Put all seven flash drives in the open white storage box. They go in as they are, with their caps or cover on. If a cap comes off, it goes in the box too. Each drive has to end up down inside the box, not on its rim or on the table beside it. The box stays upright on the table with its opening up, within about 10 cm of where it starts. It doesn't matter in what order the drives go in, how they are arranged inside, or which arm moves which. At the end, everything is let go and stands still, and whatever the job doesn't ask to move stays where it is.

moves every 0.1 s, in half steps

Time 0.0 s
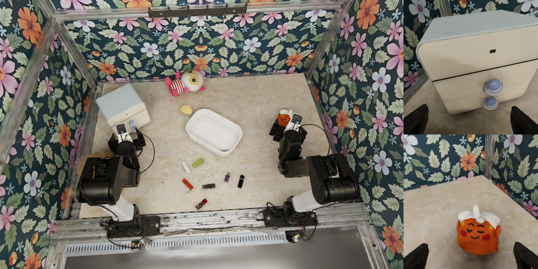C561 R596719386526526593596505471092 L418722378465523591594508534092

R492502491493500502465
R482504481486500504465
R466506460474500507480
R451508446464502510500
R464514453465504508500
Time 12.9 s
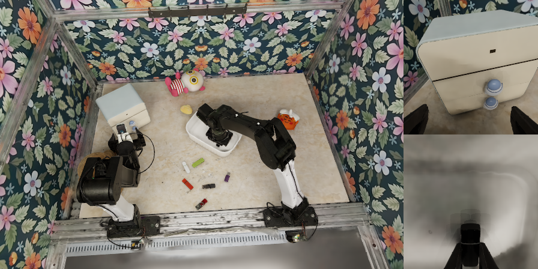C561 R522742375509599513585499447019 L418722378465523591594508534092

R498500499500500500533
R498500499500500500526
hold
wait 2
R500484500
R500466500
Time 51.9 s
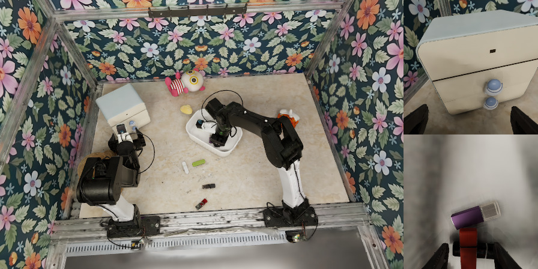C561 R520741376486599504537501593047 L418722378465523591594508534092

R501472498
R501436498501494498500
R501404498503488497500
R489386478502474494500
R479382455500462490500
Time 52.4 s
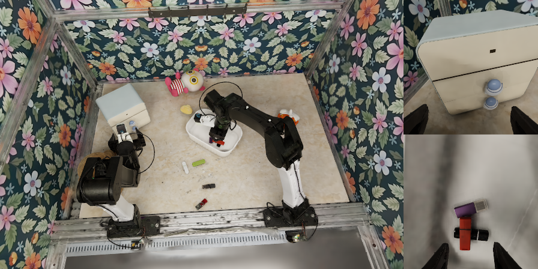C561 R518729378486599505532500595047 L418722378465523591594508534092

R470414429500460487500
R460446409498458486500
R464474407497464485500
R464486417498466486500
R461488430503468490500
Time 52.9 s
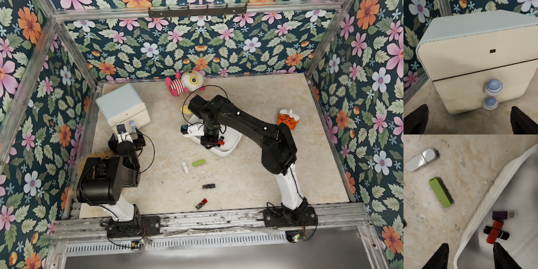C561 R507721363491600499507501600047 L418722378465523591594508534092

R459498436505470491500
R464524443504468488500
R471544453504470488500
R478556467503474487500
R488558477502480488500
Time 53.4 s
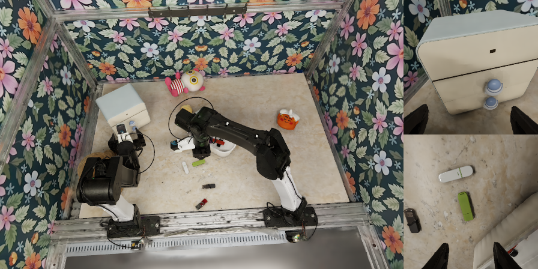C561 R500723352494600499490500599047 L418722378465523591594508534092

R493556487503480490500
R498550490502480491500
R498546493503480493500
R499542492502482491500
R500540490502484491500
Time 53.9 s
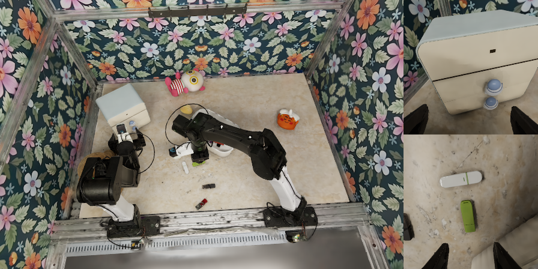C561 R498730351497600499480500598047 L418722378465523591594508534092

R500538490502486491500
R502532491502488491500
R503532493502488491500
R506534492502488491500
R506532492501488493500
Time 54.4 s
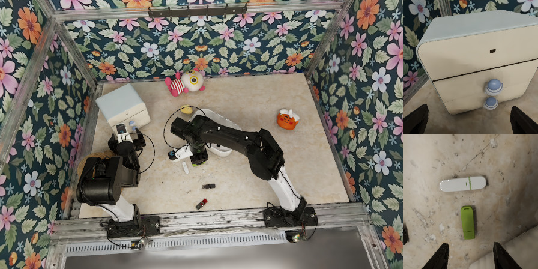C561 R497733351498600499474500597047 L418722378465523591594508534092

R508528493501492493500
R506524492501494493500
R506522492501496493500
R508522493501496493500
R509522492501496493500
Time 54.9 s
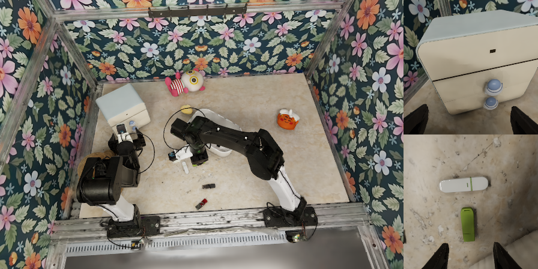C561 R497734351498600500472500596047 L418722378465523591594508534092

R508518493501496493500
R504510495
hold
hold
hold
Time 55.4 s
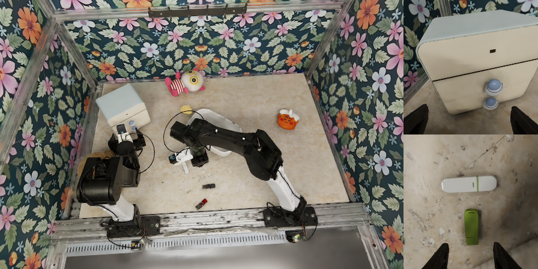C561 R498736350501600500471500596047 L418722378465523591594508534092

hold
R502508501
R502520501499498502500
R502528501
R500528503
R498526506
R498524506
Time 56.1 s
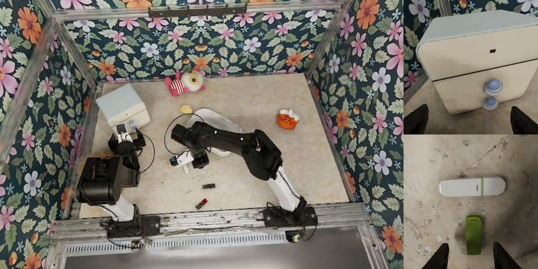C561 R498741349501600500469501595048 L418722378465523591594508534092

R499524507
R499518507
R501518506
R499518504
R502514504
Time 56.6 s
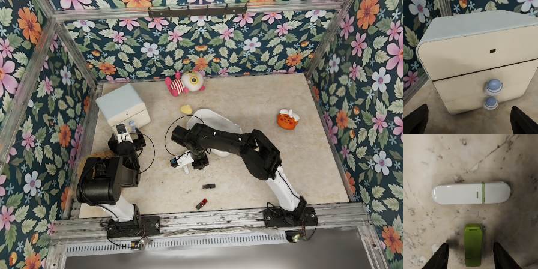C561 R498744350501600500469500595048 L418722378465523591594508534092

R502510504
R502506504
R503504503
R503504503
R503504503
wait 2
R502502501500500500460
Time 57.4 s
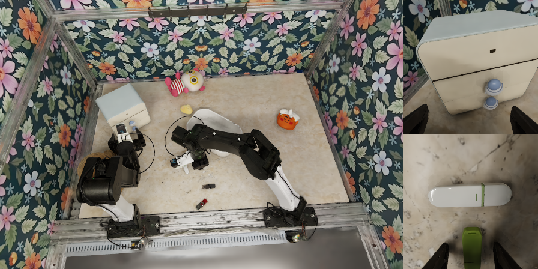C561 R498745350501600500469500595048 L418722378465523591594508534092

R500500500500500500460
R500498500500500500472
R500498500500500500484
R500482500500498500484
R498466499500498500484
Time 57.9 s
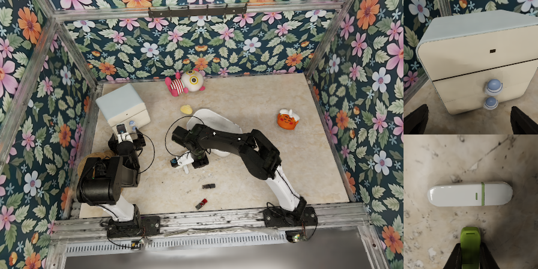C561 R498745350501600500469501595018 L418722378465523591594508534092

R498426499499500502490
R496388502501504506490
R497358510500506510490
R505340517498510512490
R511358540499510514490
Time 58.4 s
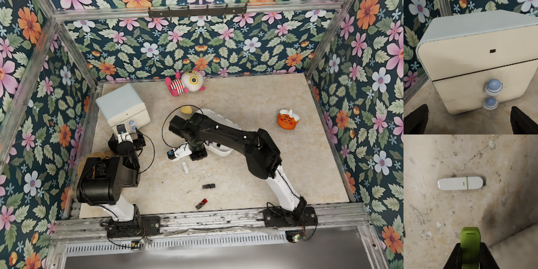C561 R496729353498600500471500596018 L418722378465523591594508534092

R519388556500510516490
R524422563500508513490
R520452570500506513490
R510472574502502514490
R504492575500502513490
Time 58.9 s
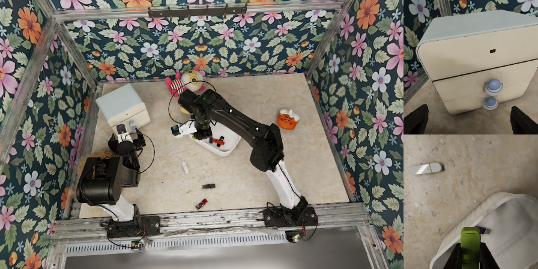C561 R499716368488599503478495597018 L418722378465523591594508534092

R501498550498500509490
R498510547498500509490
R498520547498500509490
R494526552500500510490
R493546543495502509490
